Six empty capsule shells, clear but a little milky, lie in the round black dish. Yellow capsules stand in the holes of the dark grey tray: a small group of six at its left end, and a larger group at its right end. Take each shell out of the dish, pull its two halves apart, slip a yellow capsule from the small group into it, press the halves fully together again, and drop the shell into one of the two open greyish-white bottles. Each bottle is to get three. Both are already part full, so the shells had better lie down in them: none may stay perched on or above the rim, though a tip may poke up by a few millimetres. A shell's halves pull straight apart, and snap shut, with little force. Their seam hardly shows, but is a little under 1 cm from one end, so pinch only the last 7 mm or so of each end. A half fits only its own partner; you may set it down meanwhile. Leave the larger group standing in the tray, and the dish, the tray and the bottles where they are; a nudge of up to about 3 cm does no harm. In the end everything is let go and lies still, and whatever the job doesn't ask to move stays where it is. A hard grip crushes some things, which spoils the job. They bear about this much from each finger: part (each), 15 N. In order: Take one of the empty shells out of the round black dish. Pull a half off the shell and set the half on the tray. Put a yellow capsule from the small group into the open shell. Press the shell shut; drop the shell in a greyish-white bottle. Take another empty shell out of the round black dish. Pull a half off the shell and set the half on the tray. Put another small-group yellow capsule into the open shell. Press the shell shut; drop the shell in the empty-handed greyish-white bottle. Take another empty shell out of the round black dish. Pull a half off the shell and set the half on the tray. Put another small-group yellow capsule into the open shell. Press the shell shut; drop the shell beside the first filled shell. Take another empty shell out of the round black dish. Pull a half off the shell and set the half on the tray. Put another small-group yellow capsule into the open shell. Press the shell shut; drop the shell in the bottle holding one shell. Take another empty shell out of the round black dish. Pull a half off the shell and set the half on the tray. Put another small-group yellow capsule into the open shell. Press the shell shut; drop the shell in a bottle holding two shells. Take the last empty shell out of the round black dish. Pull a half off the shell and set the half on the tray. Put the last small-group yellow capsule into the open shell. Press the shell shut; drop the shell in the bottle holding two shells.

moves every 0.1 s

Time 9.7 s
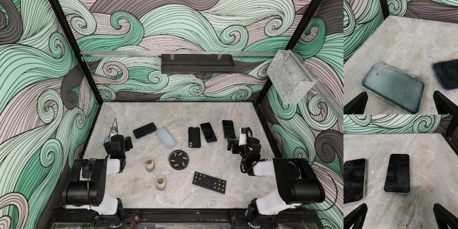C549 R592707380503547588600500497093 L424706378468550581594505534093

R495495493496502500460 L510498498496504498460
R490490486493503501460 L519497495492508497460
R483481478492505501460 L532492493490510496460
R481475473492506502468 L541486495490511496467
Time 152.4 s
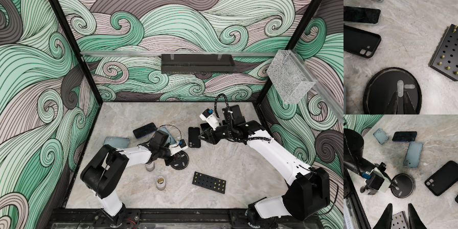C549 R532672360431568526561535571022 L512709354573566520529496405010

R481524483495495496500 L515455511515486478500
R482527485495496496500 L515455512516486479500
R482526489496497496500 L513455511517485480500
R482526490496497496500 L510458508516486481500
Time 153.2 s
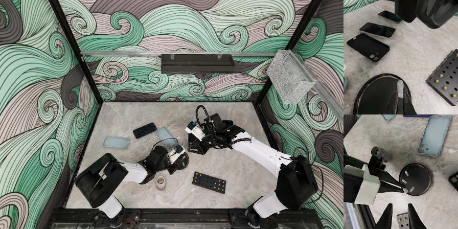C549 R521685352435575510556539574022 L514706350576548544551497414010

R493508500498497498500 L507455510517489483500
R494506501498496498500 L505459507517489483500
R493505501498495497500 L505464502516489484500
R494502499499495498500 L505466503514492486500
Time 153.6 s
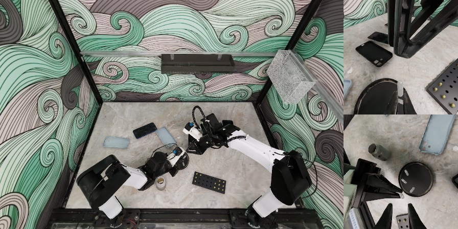C549 R519689352437577506555539574022 L515703348575538554558500419010

R495500497499496499500 L504470507513492487500
R496501497 L503473508512492487500
R496501497 L504478506511493488500
R497500498 L504476505510495489500
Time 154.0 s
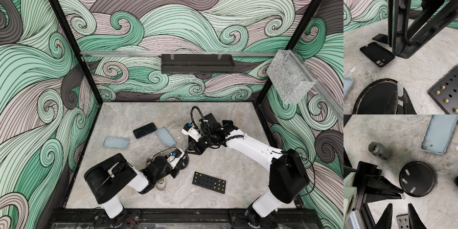C549 R519690352437578504554540574022 L515704348573534559562500422010

R497499498 L504471506511496489500
R498499499 L504468506510497490500
R498499499 L504471504509498491500
R498499499 L504474503508499492500
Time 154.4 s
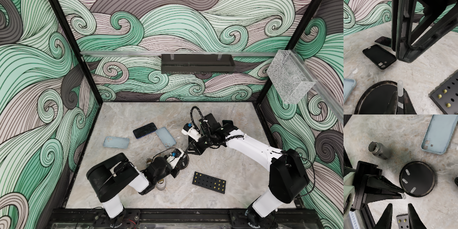C549 R519690352437578504554540574022 L515703349573531562564501424010

R498498499 L504475503508499492500
R498498499 L504477503507499493500
R499498499 L503481502506500495500
L502486502504500496500
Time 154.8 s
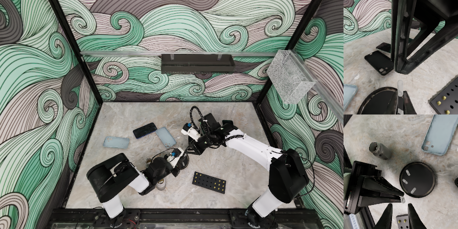C549 R518689352437578504553539575022 L515699349573525563565501424010

L501489501503500497500
L501492501
L500495500
hold
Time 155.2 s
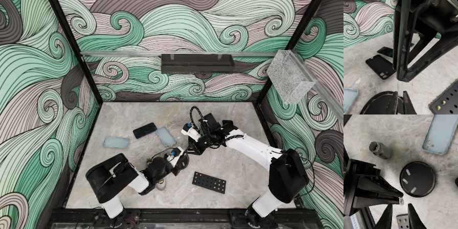C549 R518690352437578504553539575022 L516696350574521564565501424010

hold
L500502500
L500503500
L500502500
L500502500
L500503500
L500502500
L500502500
L500502500
L501498500502500500500
L502494501504501500500
L502492502504501500500
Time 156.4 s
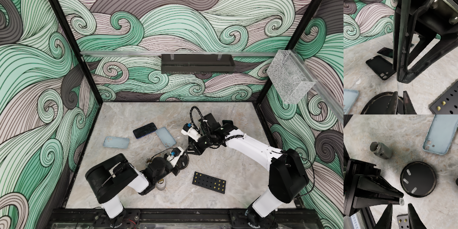C549 R518689351437578503553540575022 L516696350574521564565501424010

L502491502505501499500
L503490502505501499500
L503490501505501498500
L503491502504500498500
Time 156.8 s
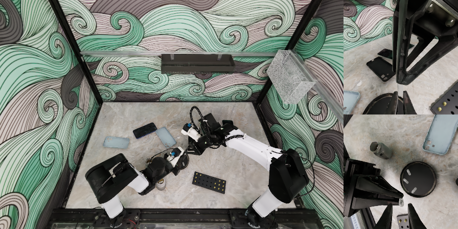C549 R518689351437578503553540575022 L516696350574520564565504424010

L502492502503500498500
L502494502
L502495501
L502495501
L502496501
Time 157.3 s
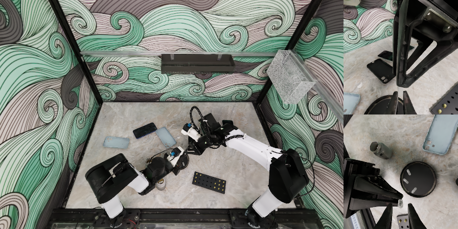C549 R518689351437578503553540575022 L516694350574518564565504424010

L502497501
L501498501
hold
hold
hold
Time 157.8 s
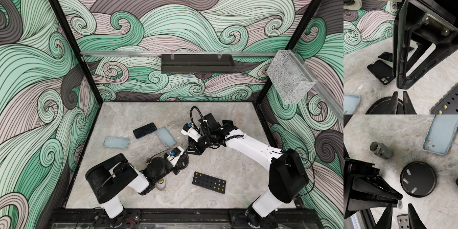C549 R518689351437578503553540575022 L516694350575517564565504424010

R500500500500500500486
R500500500500500500486
R500500500500500500494
hold
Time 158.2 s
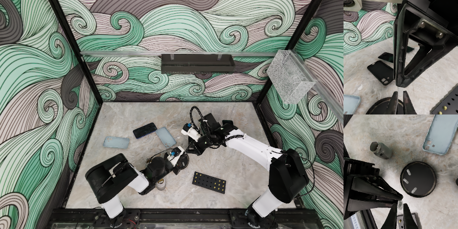C549 R518689351437578503553540575009 L516693350575516565565504424010

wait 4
R501495503501501500500 L500505500499500502500
R502490505 L499508499498500503500
R504483506502501501500 L499511499497500504500
R505478506 L498515498496500505500
R506475507 L497518497494500505500
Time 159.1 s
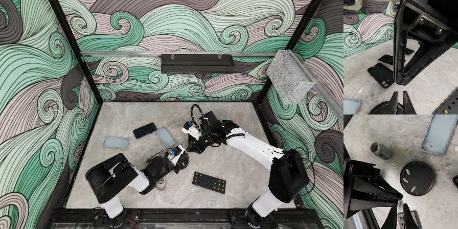C549 R519686353438578504554539574009 L517692351575515565565505424010

R507472507 L496520496493500505500
R517479503502506499500 L496517496493500504500
R527489496502513497500 L496513496494500502500
R531500487502519494500 L496511496495500501500
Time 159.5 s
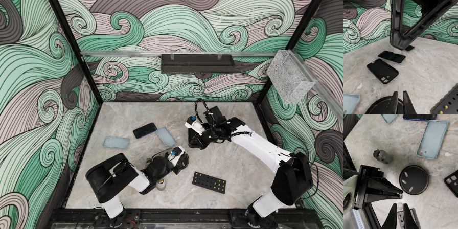C549 R523679354437577509557538573009 L517694351574519564565504424010

R532510483502524492500 L496510496495499501500
R528518485503527492500 L496510497496499501500
R524522487503528492500 L496510497496500502500
R522522488504529492500 L497508496497500502500
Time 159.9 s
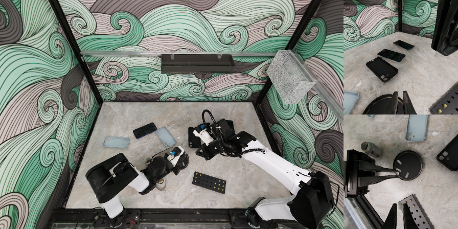C549 R530684345446582521573533559009 L516696350574520564565502424010

R521520491505530492500 L498506497
R521519492505531492500 L499502499
R522519492505532492500
R523521492504533492500 L500498499
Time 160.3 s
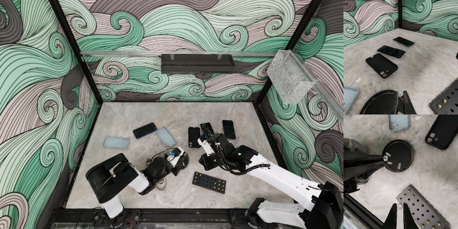C549 R534689338458585532586526544009 L516697350573523564565502424010

R524522492504533492500 L500497500
R524523493504534492500 L500497500
R525524493503534491500 L501497500
R526527494503534491500 L501497500
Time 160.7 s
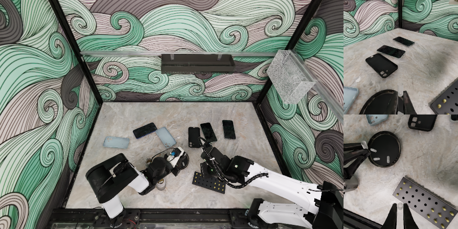C549 R536696331474588540596520519009 L516698350573523564565502424010

R527530494502534490500 L500497500
R526536497501534489500 L500497500
R524537500501534489500 L500497500
R521536504502533490500 L500497501
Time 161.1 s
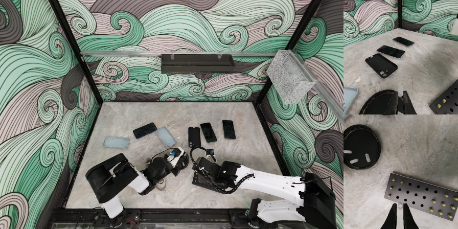C549 R539705328490590541599513496009 L516698350574523564565502424010

R519532505502530491500 L500497501
R517523506503524492500
R514517507505517495500
R510512508507510496500
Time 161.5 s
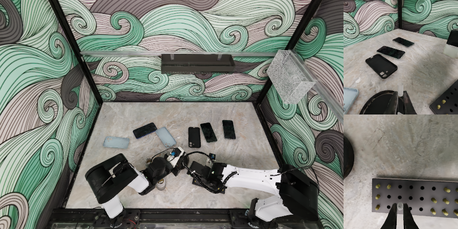C549 R541715328505592538596506472009 L516697350574522564565502424010

R509510508507506497500
R510509506506504496500
R514510505505503494500
R515511504504503492500
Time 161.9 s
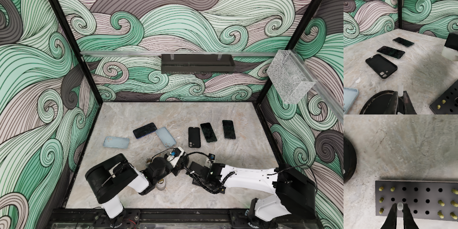C549 R540716328504592539595508470009 L516697350574522564565502424010

R516512503504503491500
R517512503504503490500
R517511503504502491500
R517509504504502492500
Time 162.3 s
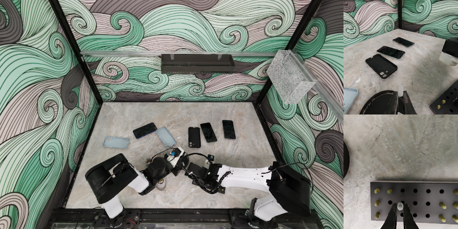C549 R540719328507592538595505470009 L516697350574522564565502424010

R516507504504502492500
R517506503504502492500
R517506503504502492500
R516504504504502493500
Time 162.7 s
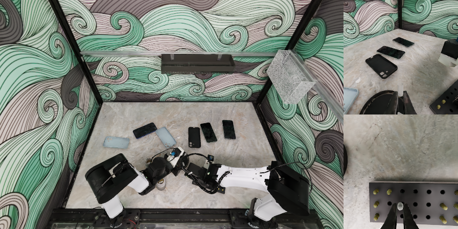C549 R540719328508592538595504470009 L516697350574522564565502424010

R516504504504502493500
R514503503504502493500
R511502502504501495500
R507501502502501497500
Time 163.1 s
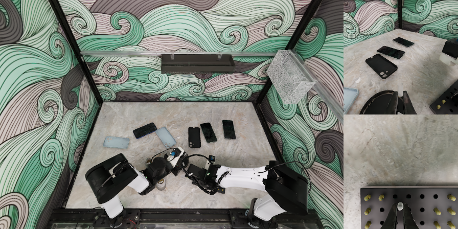C549 R543720329512591540595501469009 L516697350574522564565502424010

R505500501
hold
hold
hold
R500499499500500500506
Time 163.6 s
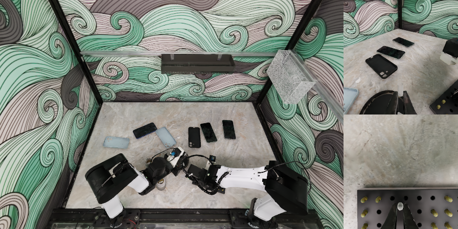C549 R544721329514590541595500468010 L516697350574522564565502424010

R499499499500500500506
hold
hold
hold
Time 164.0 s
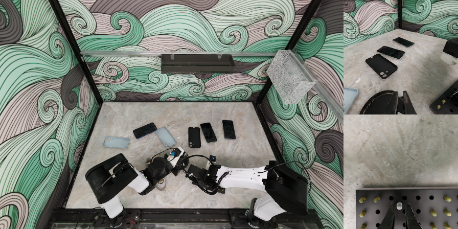C549 R545721329515590541595499468015 L516697350574522564565502424010

hold
R497495501501500502500
R495491502502500504500
R494487503503500506500
R492483504504500507500
R486484509502500505500
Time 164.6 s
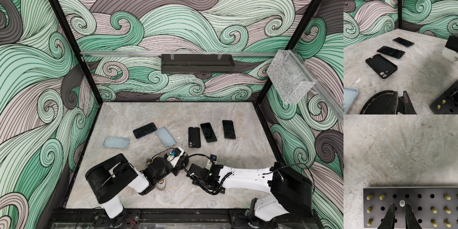C549 R544718329511590542595503468015 L516697350574522564565502424010

R481488513
R478490516
R485496512
R493504508499499498500
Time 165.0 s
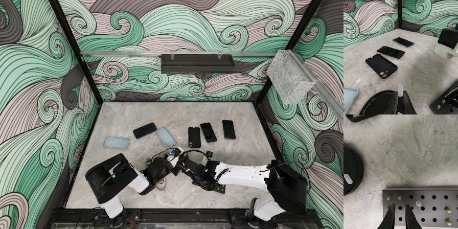C549 R538715333509589544594506468015 L516697350574522564565502424010

R496509505499499497500
R496509505
R495507505499499499500
R494505506500499500500
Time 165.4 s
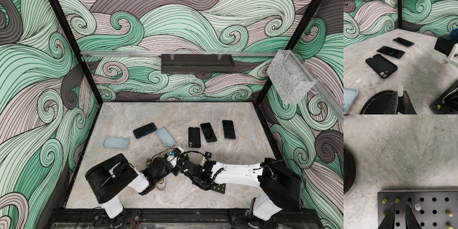C549 R538718333513590542595502467015 L516697350574522564565502424010

R494505505
R495506505500499500500
R496506505499499499500
R496506504
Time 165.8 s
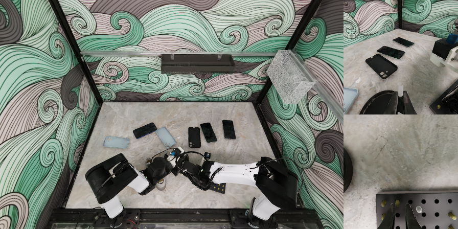C549 R538720333514590541595500467015 L516697350574522564565502424010

R496505504
R496502505
R495501505
R496501504
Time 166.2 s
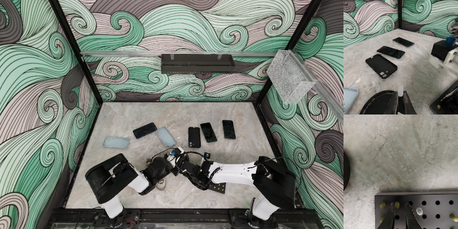C549 R538721333515590541595499467015 L516697350574522564565502424010

R496501504
R496501504
R496501503
R496500502
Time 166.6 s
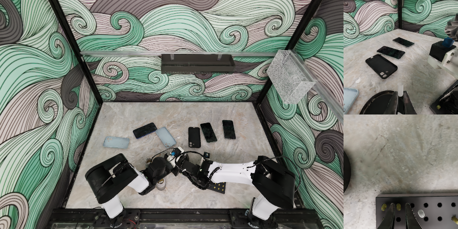C549 R538721334514590541595499468015 L516697350574522564565502424010

R497499501
hold
hold
hold
hold
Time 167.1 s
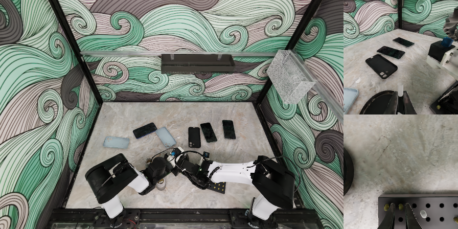C549 R537721334514590541595500468015 L516697350574522564565502424010

R500500500499500500491
R500500500499500500491
hold
R500501498
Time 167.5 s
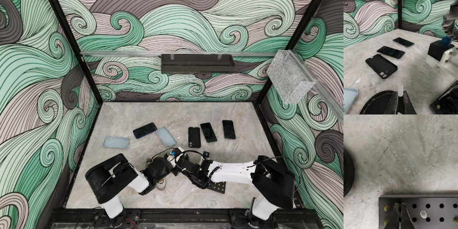C549 R537721334514590541595500468004 L516697350574522564565502424010

R500501498
R500501498
R501498498
R501496498500500500500
R501493498501500501500
R501491498
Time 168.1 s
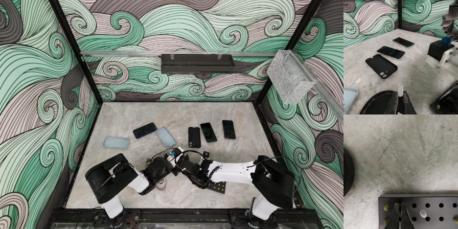C549 R537721334514590541595500468004 L516697350574522564565502424010

R500486499502500503500
R499482499502500504500
R496475499503492506500
R495471499504485506500
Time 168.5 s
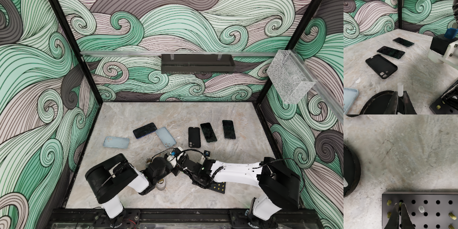C549 R537716334510590543596504471003 L516697350574522564565502424010

R494468499504479507500
R496471498504476506500
R496474499503475506500
R494476500503474506500
